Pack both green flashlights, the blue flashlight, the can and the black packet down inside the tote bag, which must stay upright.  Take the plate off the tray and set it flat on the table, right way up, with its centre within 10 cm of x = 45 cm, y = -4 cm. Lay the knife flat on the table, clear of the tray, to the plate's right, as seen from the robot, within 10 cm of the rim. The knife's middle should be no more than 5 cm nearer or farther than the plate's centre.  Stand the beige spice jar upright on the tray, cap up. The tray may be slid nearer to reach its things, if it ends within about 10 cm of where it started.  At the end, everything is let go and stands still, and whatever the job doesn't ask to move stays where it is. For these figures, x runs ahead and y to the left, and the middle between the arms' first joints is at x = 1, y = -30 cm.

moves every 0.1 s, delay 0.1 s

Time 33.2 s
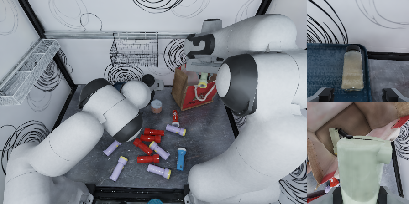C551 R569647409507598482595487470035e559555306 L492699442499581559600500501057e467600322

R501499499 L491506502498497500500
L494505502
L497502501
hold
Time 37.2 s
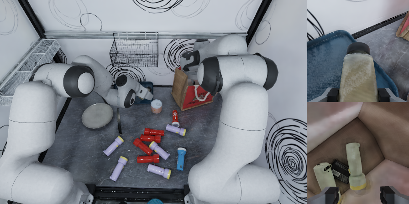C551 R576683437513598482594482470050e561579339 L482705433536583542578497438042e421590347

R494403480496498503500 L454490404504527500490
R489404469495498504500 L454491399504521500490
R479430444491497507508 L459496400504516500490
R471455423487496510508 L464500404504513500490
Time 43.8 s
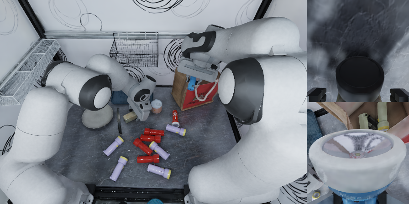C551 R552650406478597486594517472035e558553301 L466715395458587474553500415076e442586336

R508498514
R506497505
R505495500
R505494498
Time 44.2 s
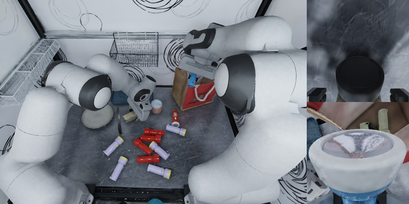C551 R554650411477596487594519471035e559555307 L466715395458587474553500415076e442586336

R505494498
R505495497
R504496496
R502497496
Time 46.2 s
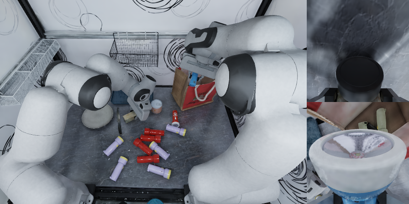C551 R555649411477596486594519471035e559555306 L466715395459587474553499415045e442585336

L500500499500500500488
L500483499504500494474
L501466499508500488474
L494449511517496480460
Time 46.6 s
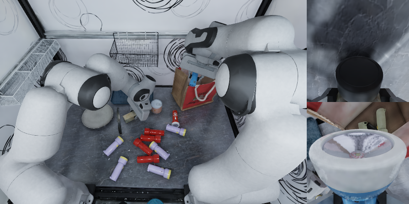C551 R555649411477596486594519470035e559555306 L466714396460588475553500415042e440584335

L486435520524492476460
L472446535530483477460
L462462544534476481490
L460481545535470484490
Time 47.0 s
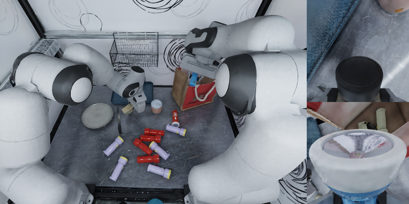C551 R555649411477596486594518470035e559555306 L463700405482598496560508420042e432572329

L464494543536467485490
L472500539536467486490
L478501537536467487490
L484501536537467488490
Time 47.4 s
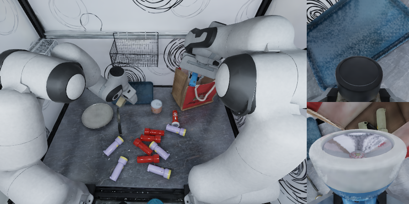C551 R555649411477596486594518470035e559555306 L450696419495596529584520450042e430570327

L487501536538468488490
L489501537539468489490
L488500538540468489490
L488499538540470491490
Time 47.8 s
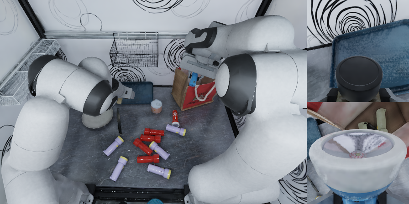C551 R555649411477596487594518470035e559555306 L444696427492581558598517489042e447580326

L488497538540471492490
L494496536535478494490
L500494533529484496490
L507493527521492498490
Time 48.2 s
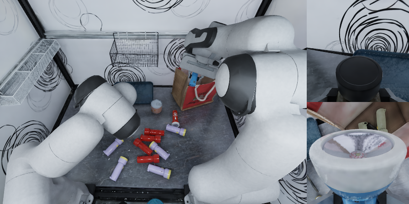C551 R555649411477596487594518470035e559555306 L437697432477561576597506524042e467599322

L510491522514497500490
L511489518510500500490
L511488515508501500490
L510488513507501500490
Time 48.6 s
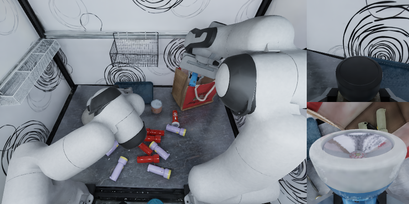C551 R555649411477596487594518470035e559555306 L436698436473554580595502530042e472609320

L510489511506501500490
L510493508505501501490
L508497505503501501490
L504500502
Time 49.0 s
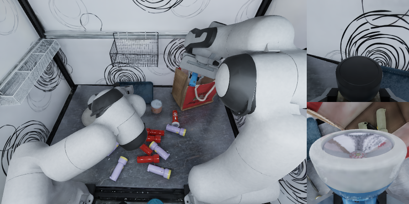C551 R555649411477596487594518470035e559555306 L438695438474551582595500530042e473611320

hold
L497501500
L496500500
L498499500
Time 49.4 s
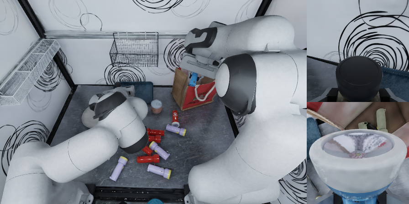C551 R555649411477596487594518470035e559555306 L439695439474549583596501529042e474613319

hold
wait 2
R507500514501500498490 L499506499
R515499528502501496490 L499512499
R526499551504502492490 L499518499
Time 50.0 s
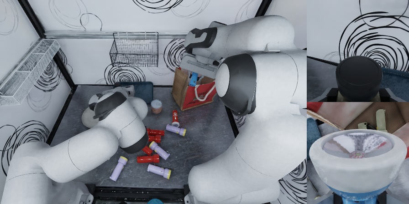C551 R556649411478597487594518471035e559555307 L439695439474549583596501530042e474613319

R535499570505502490490 L500523499
R538512578504502489490 L501522500
R537526579504502489490 L502520501
R526551560502502493490 L502514502
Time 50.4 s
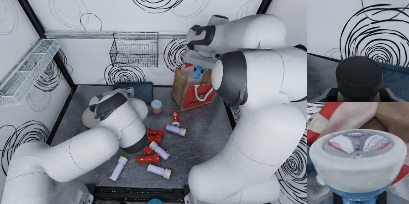C551 R565648426488599494595510470035e560559315 L438699438473550582595501530042e475615320

R516569540500501496490 L502510502
R508581523 L502507502
R505583514 L502505502
R503579510 L502504501
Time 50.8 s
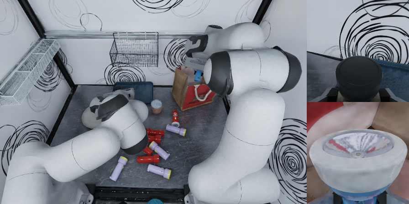C551 R570667436492600495595506468035e560568329 L438702438473550582595501530042e475618320

R502575507 L501503501
R501563505 L500501500500500499514
R500552504 L500500500500500500511e503504496
R501539504 L500499500500500500536e504504495
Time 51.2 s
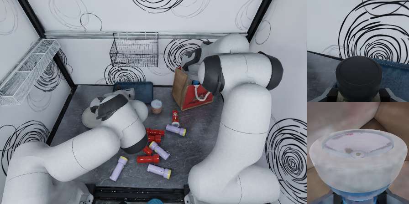C551 R570688437494600494595504468035e561577338 L439702439474550583595500530045e474618321

R501529504 L500500499499500500530
R501523505 L503494489499501501513
R501520505 L507489478
R501515505 L511478464
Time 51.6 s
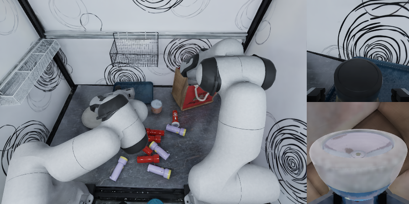C551 R570697437495600494595503468035e561581341 L439702439475550583596499529078e475618320

R501510505 L513470453
R501506506500499503518 L511450445497499500500
R501504506500499503518 L506435441495499499500e499422443
R501503506500499503518 L482431443486503497500
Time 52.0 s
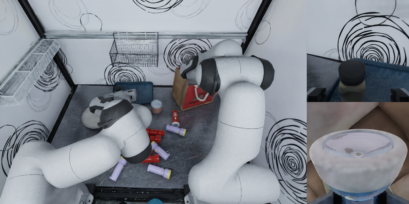C551 R570700437495600494595503468041e561582342 L444693430476547585596500527078e478612311

R501504506500499503505 L459435444475508496500
R501488505 L434449449464513494500
R501471503 L420456453458516491500
R500445501 L425456458457519485500e285356490
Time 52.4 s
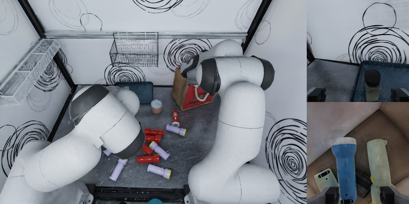C551 R570699439493600495595505468050e561582342 L431677419476559577597512521078e467586305

R499423498 L436450461458521480500e269380463
R499407494 L455449466464521478500e288409447
R500400491 L467448470470521478500e311435438
R497403482499500498500 L485452477481518478500e350458441
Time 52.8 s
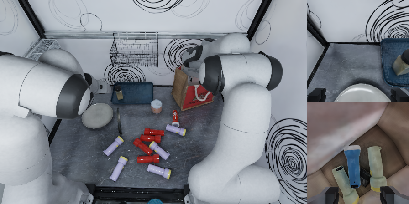C551 R570679441491600496595507469050e561576337 L408673412480583552598517510078e432560308

R493409475500500496500 L502459484491514480500
R479433456501501493500 L514475488496511485500
R465455438503501491500 L516492488497508492500
R451481422504501490500 L513501489497506497500
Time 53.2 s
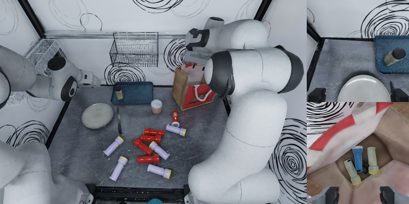C551 R567653438492600499595507471050e560565325 L403661410499590544600502500078e402551298

R444497414506501489500 L510505490497505499500
R441511414508501490506 L508503493497504500500
R440518416509501491506 L505500497499503499500
R441528425508501493508 L501498499
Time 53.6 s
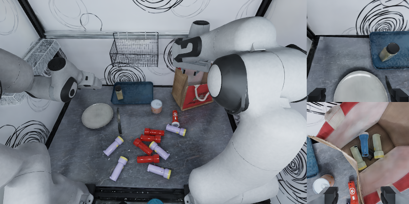C551 R549651421501600504596500472053e555556309 L406663407501591542600501496078e399551297

R441535433508501494505 L499498500
R442544447507502496523 L498499500
R443551458506502497520 L497499500
R445558471505502499511 L497500500
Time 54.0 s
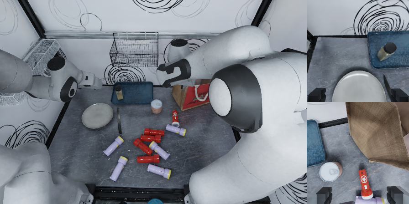C551 R528662405506599511596497473073e552553301 L407662407503591542600500494078e398551296

R445564481504502500500 L497500500
R447567489504502501500 L498501500
R448568494503502501500
R458557497502502501500
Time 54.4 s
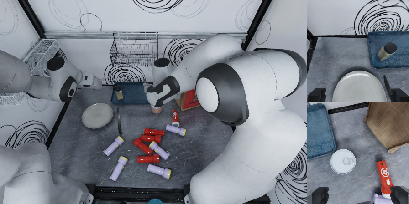C551 R511679399505599515596499473075e547557309 L406662407503591542600499495078e398551296

R467545501
R481526504
R492512506502502499500
R499503505502502499500
